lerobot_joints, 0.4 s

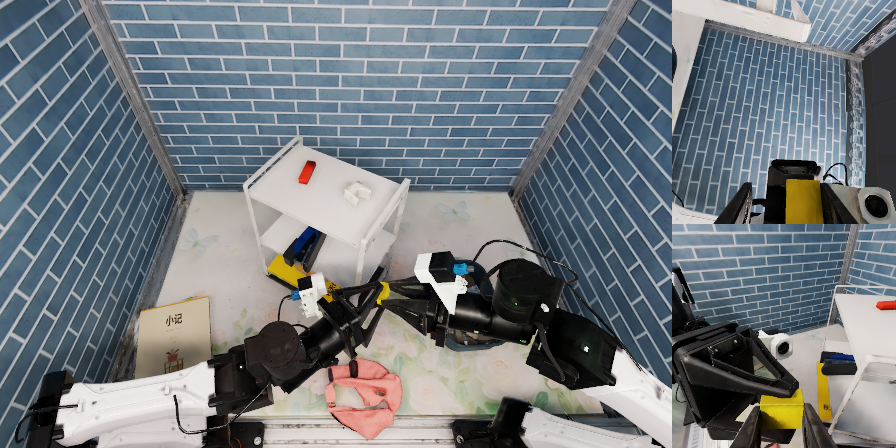R joints 54 49 63 -26 -16 -4, 144 -35 390, 34 92 -20, 94 -35 0, 27. L joints -76 54 43 17 -24 -99, 149 -12 373, 61 -79 9, 9 19 98, 46. Camera -125 63 893, 64 -2 -77, -1 -100 1
{"right_j1.pos": 53.6, "right_j2.pos": 49.4, "right_j3.pos": 63.0, "right_j4.pos": -26.0, "right_j5.pos": -16.3, "right_j6.pos": -3.6, "right_grip.pos": 30, "left_j1.pos": -75.8, "left_j2.pos": 54.2, "left_j3.pos": 43.2, "left_j4.pos": 17.0, "left_j5.pos": -23.9, "left_j6.pos": -98.7, "left_grip.pos": 50}

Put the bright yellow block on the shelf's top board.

{"right_j1.pos": 53.6, "right_j2.pos": 49.4, "right_j3.pos": 63.0, "right_j4.pos": -26.0, "right_j5.pos": -16.3, "right_j6.pos": -3.6, "right_grip.pos": 18, "left_j1.pos": -75.1, "left_j2.pos": 54.3, "left_j3.pos": 44.2, "left_j4.pos": 17.3, "left_j5.pos": -22.6, "left_j6.pos": -99.3, "left_grip.pos": 24}
